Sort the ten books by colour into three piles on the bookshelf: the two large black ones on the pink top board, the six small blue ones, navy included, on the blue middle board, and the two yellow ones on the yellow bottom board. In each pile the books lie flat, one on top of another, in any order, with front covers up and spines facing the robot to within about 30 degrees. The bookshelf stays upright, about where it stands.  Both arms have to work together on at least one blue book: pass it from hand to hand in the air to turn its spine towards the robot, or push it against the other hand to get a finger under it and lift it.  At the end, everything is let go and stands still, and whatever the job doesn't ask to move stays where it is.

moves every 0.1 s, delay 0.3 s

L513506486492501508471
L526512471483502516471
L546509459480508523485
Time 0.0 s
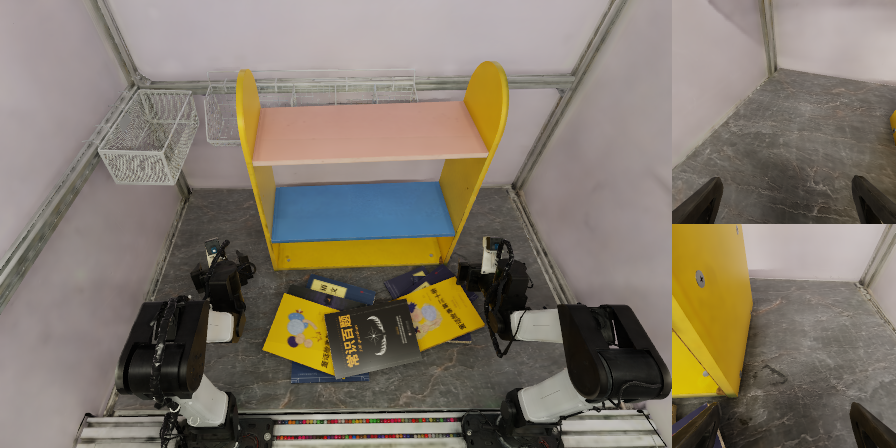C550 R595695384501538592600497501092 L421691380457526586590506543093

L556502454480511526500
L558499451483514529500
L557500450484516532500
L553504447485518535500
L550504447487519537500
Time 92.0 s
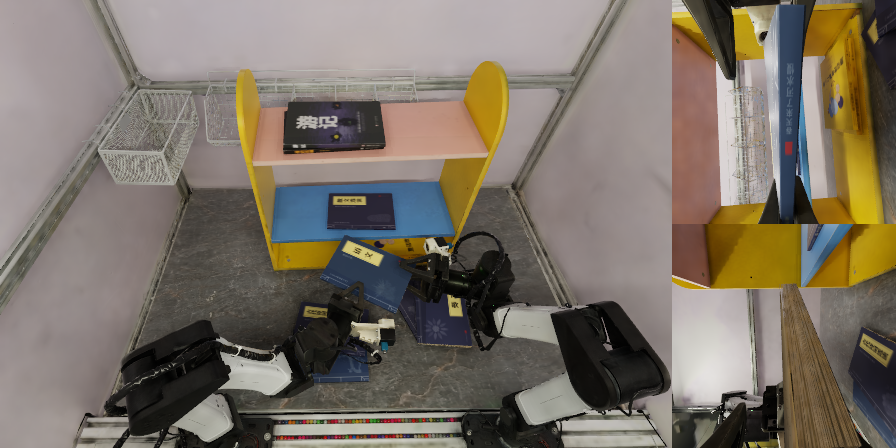C550 R539670357403498525498600498056 L514672349548504588494600499005

R532518496494512492500 L503496528499492500495
R527521497493515490500 L504498527499493501495
R526524498492517488500 L504501517498496502495
R529528499490520485500 L502506505498499503495
R531531500489521483500 L502507503498499503495
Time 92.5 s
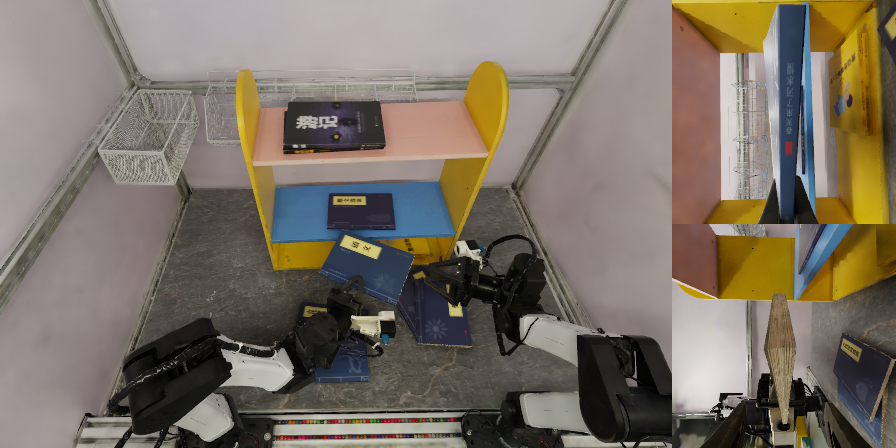C550 R555669356407503536504600502056 L514668355544501590499600500005

R534530499488522481500 L502506503498499503495
R537527498488522479500 L502506503498499503495
R541524495487522476500 L502506503498499503495
R543523492485522474500 L502504503
R546523486482522472500 L501503502
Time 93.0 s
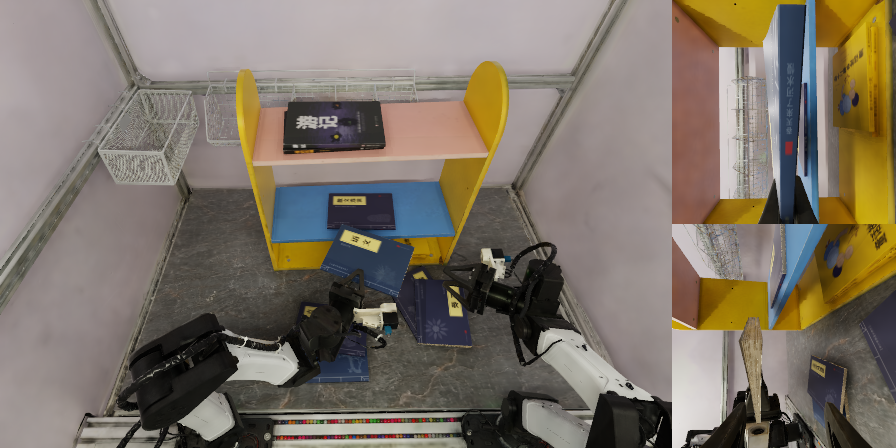C550 R567674357422522559523597494056 L514669356543502590498600499005

R549523480479522471500
R545511483482519476500
R539500487487516481500
R524500490490510488500
R513504490492506493500
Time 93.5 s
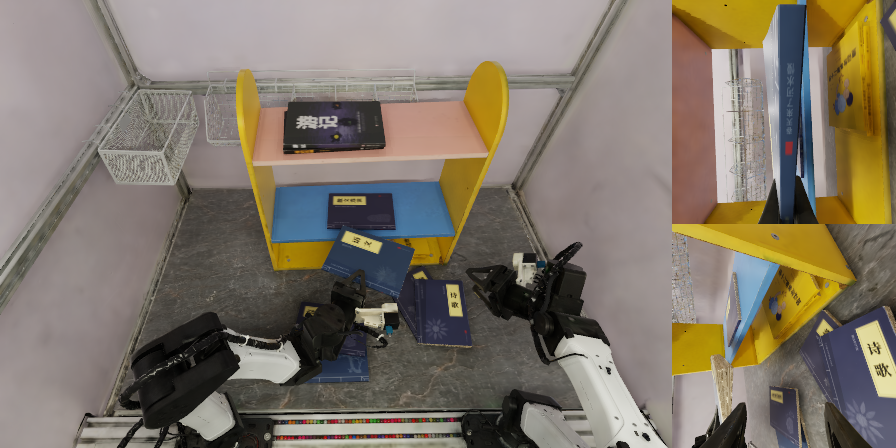C550 R583675355453550573549584475056 L515670356543505590496600497005

R505508491493503497500
R503507492495502499500
R502504494496501500500
R501502494497501500500
R501501496
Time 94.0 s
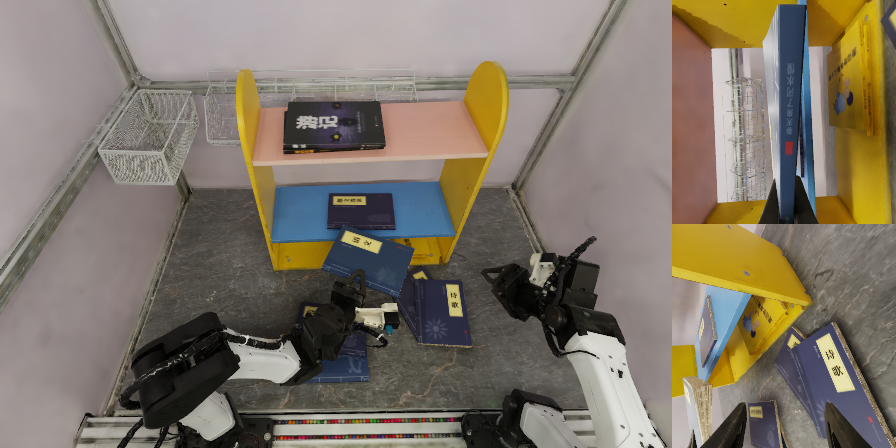C550 R589674354464558573555576466056 L515670356543504590496600497005

R501499498
R501498499
hold
hold
hold
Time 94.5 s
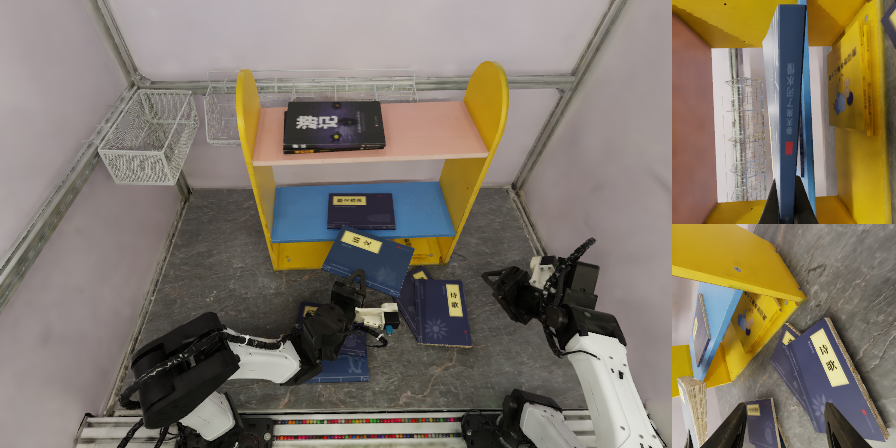C550 R589675353465560571555575464056 L515670356543504590496600497005

hold
L500505517498495502495
L499510533494489505495
L500510555492484505495
L500510565491481506495
L499511571491480506495
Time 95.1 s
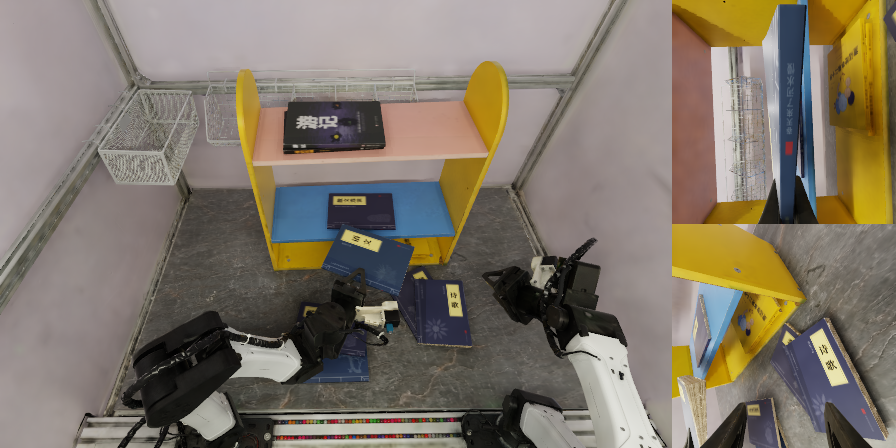C550 R589675352465560572555575464056 L515670361539505592496600496005

L499514571491480506495
L499515567491482505495
L499515564491483504495
L501511546491486503495
L504506531492489501495
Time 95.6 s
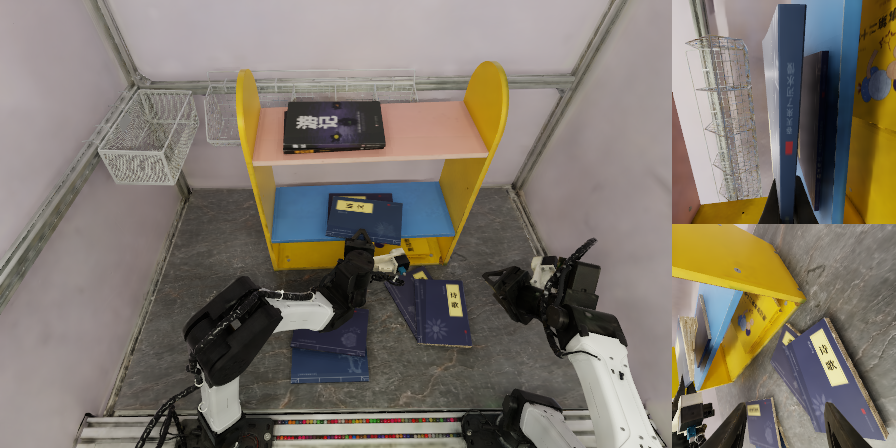C550 R589675352465560572555575464056 L517669392513512598496599488005

L502512514492494502495
L500519507492496502495
L499523501493498504495
L498520500494499504495
L498513499496499503495
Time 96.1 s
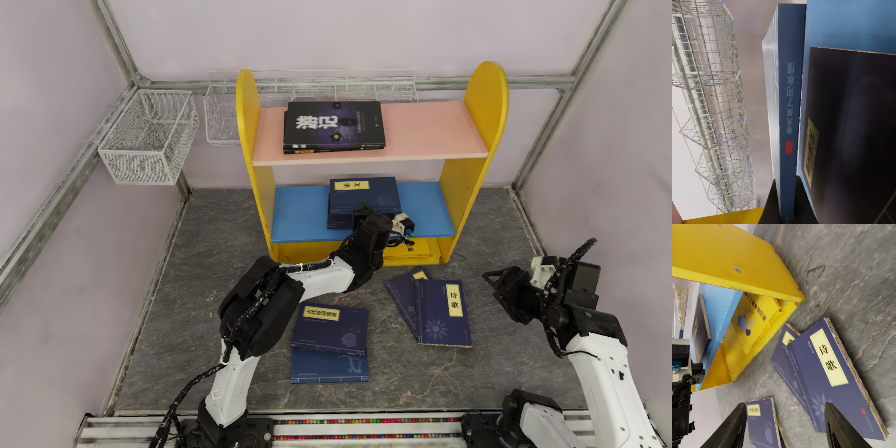C550 R589675352465560572555575464056 L518669407501517599500599483005

L498507499
L498505499
L499505499
L499505499
L499504499
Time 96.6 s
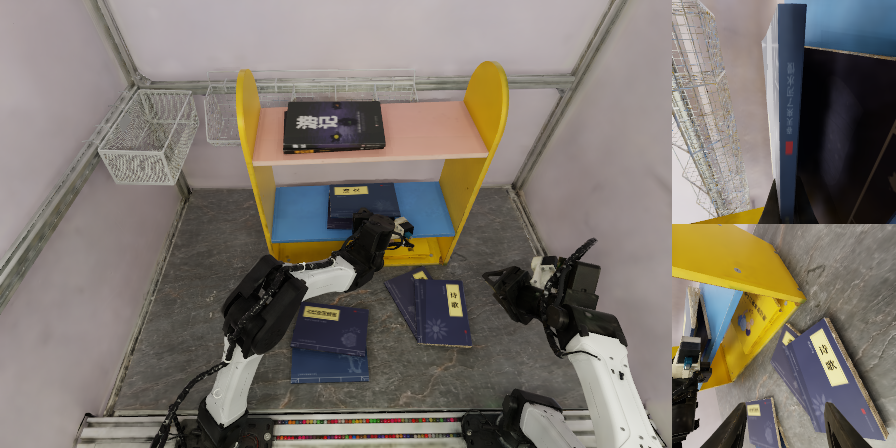C550 R589675352465560572555575464056 L518673407500521598499598479005

L499504499
L499504499
L499504499
L499504499
L499504499
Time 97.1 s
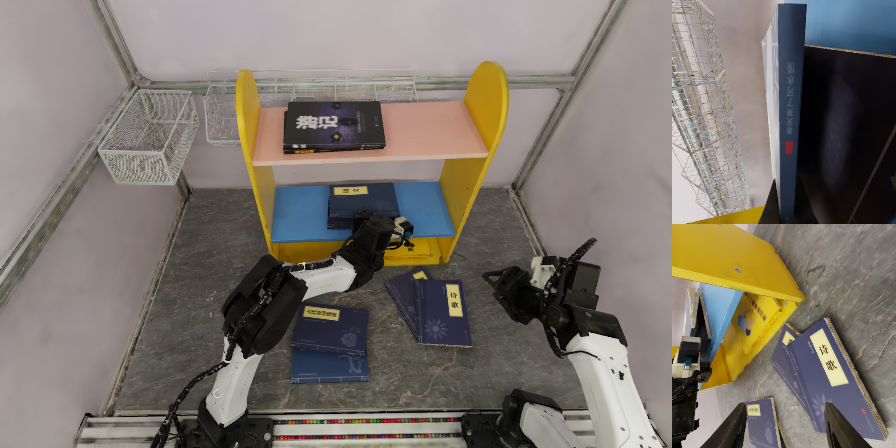C550 R589675353465560572555575464056 L518673407499521598499598479005

L499504499
L499504499
L499504499
L499504499
L499504499
L499504499
L499504499
L499504499
L499504499
L499503499
L499503499
L500503499
L498514496488501503529
L495524493477501505529
L496520494473501503520
L496523493470502502500
R493503503500502501500 L497515497474500498500
R487506506501505502500 L500507502478499495500
R472514504501503503500 L503506491484499494500
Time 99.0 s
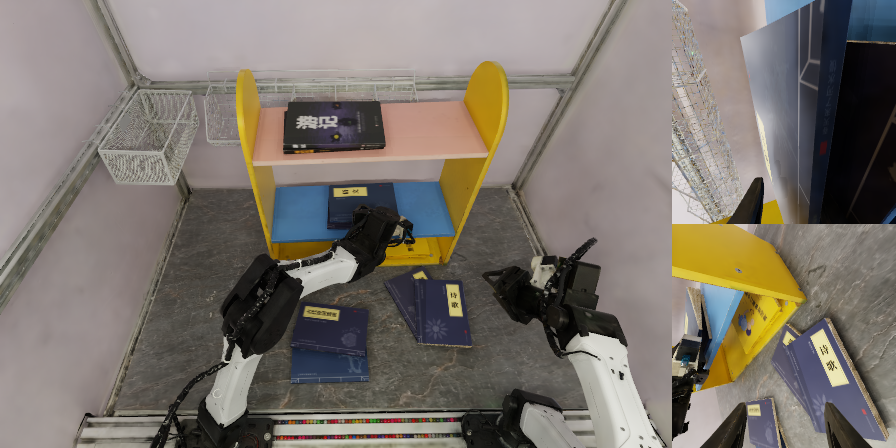C550 R589674353465560572555575464056 L517674407497538593496593462033

R463525500498502505500 L504506478489499494500
R459531497497502506500 L510504466493500487500
R460530498497503506500 L514501459493500480500
R460527497499504507500 L513505450490498463500
R460524497500504508500 L510510446486495448500
